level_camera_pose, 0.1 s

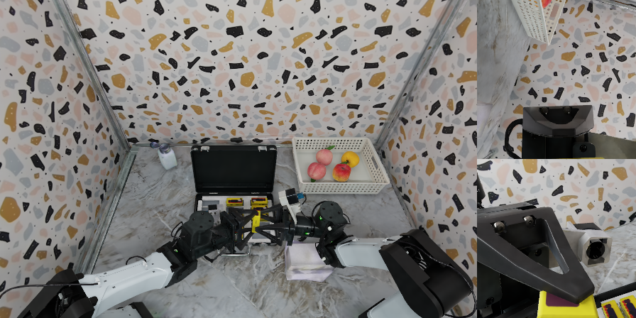R 62 668 369, -99 -3 10, 8 33 94, 59. L 39 675 374, 82 23 52, 4 -94 35, 60. Camera 873, 0 74 67, 100 0 0
R516667342401497510508533594059 L510669343582523552504406535060

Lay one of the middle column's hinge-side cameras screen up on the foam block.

R515668343401497510509534593060 L510669343582523552504406535047
